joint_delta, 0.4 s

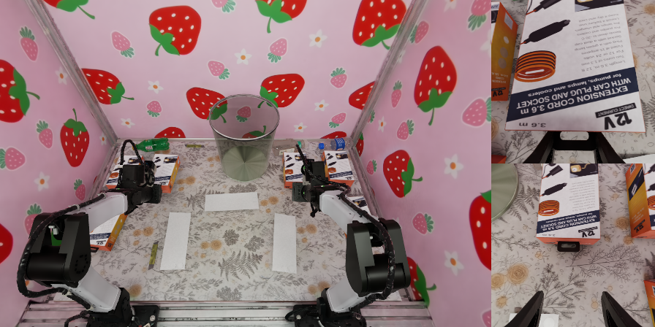R joints 5 91 54 -18 4 6, 393 -279 99, 58 -2 -81, -4 -100 -1, 61. L joints -2 95 52 -10 1 2, 410 287 78, 61 -3 -79, -7 -100 -1, 38. Camera -116 -57 885, 63 0 -77, -1 -100 0

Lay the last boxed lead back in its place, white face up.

R500500500500500500501 L503514487550508497488
